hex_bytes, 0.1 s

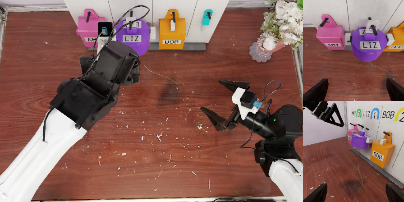R 179 657 179, -82 10 57, 57 1 82, 90. L -95 604 263, -2 69 72, 100 0 2, 90. Camera 859, 1 97 24, 100 -1 0

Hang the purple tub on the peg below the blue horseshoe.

8008008008008008000EB7F87FC806800800800104
